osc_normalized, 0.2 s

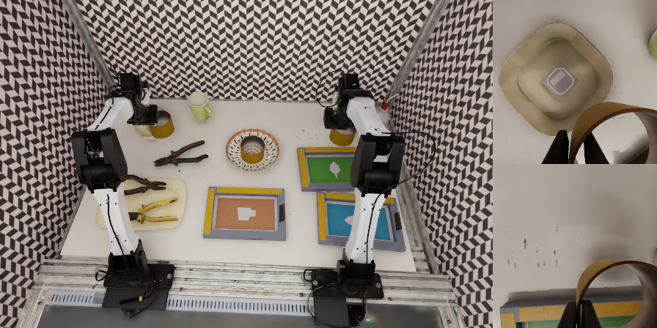R 526 -308 109, 41 0 -91, -1 -100 0, 4. L 529 363 109, 49 2 -87, 6 -100 0, 11. Camera -191 -28 926, 55 3 -84, 4 -100 -1

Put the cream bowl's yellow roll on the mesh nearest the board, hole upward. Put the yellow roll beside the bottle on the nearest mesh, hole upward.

[-0.168, -0.032, -0.023, -0.009, -0.006, -0.018, 0.99, -0.111, -0.151, -0.004, 0.001, -0.003, -0.086, 0.91]
